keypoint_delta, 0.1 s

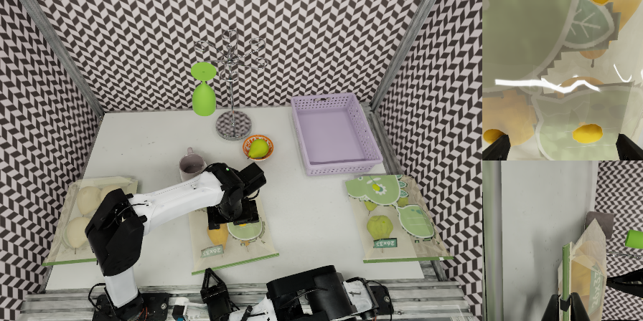R -107 826 161, -33 32 89, -8 -95 31, 9. L -37 780 296, 4 100 -1, 99 -4 15, 92. Camera 861, -2 83 55, 100 2 0

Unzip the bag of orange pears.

R500500500500495502500505498 L495524496485509488476490487
